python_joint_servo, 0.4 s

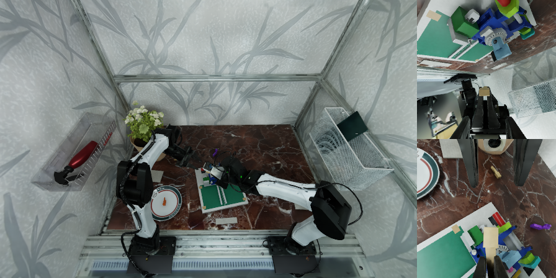R joints 50 89 56 -7 1 -22, 283 32 153, 49 58 -65, 86 -41 29, 9. L joints -10 108 90 -73 51 -66, 315 112 187, -16 -77 -61, 85 -42 30, 36. Camera -125 54 902, 64 0 -77, 0 -100 -1
right.servo_j([0.879, 1.560, 0.975, -0.117, 0.011, -0.393])
right.gripper.move(0.009)
left.servo_j([-0.180, 1.878, 1.572, -1.271, 0.886, -1.157])
left.gripper.move(0.036)

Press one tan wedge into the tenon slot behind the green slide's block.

right.servo_j([0.875, 1.560, 1.006, -0.126, -0.009, -0.403])
right.gripper.move(0.000)
left.servo_j([-0.182, 1.872, 1.561, -1.281, 0.924, -1.164])
left.gripper.move(0.035)
